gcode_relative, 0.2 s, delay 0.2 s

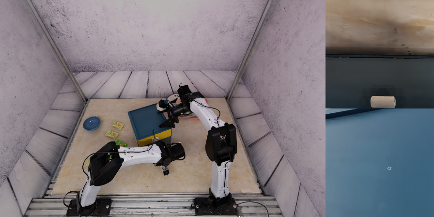R 375 -42 235, -8 85 -52, 99 12 4, 86. L 270 -20 67, 60 22 -77, -38 92 -3, 50. Camera -126 -58 892, 66 0 -75, 0 -100 -1

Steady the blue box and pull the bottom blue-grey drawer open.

T2 G91 G1 X-0.6 Y0.0 Z0.1 A0.1 B-0.2 C0.0 S48.9
